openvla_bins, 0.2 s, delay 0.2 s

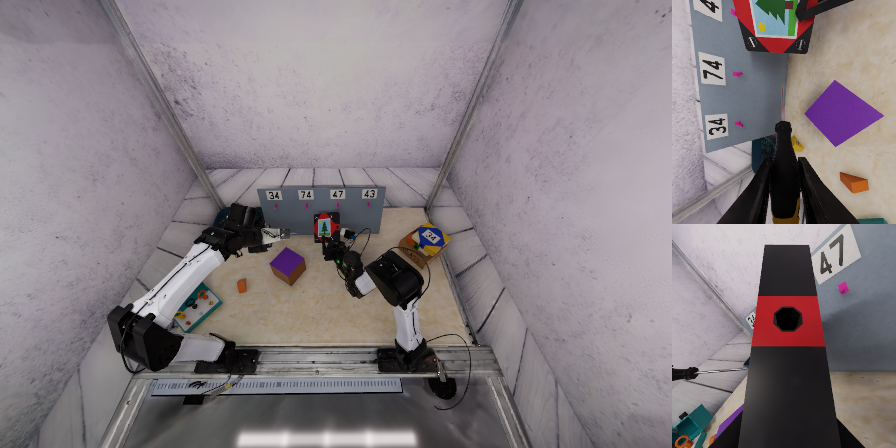R -37 61 911, -53 -67 52, 68 4 73, 30. L -240 44 804, 24 1 97, 10 99 -3, 25. Camera 893, 0 -66 -75

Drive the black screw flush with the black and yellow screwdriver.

128 128 128 128 128 128 0 108 130 139 137 105 84 0
